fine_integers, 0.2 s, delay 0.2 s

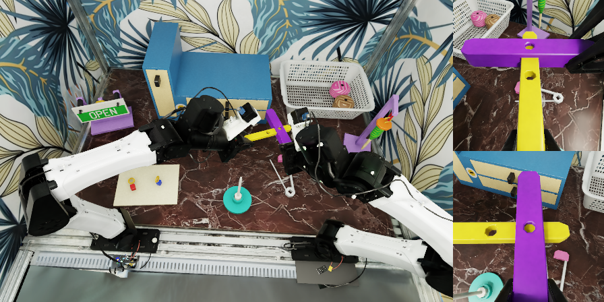R 203 -151 268, 72 30 -62, 37 -93 -1, 24. L 217 -48 263, 33 -79 -52, -92 -39 1, 17. Camera -173 6 848, 52 0 -86, 4 -100 2
20258,-15115,26806,-26337,-5044,-12677,2385,21652,-4792,26339,19637,-12839,10908,1717

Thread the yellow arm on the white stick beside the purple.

20272,-15089,26911,-26253,-5118,-12732,0,21755,-4628,25906,19184,-12727,11171,0
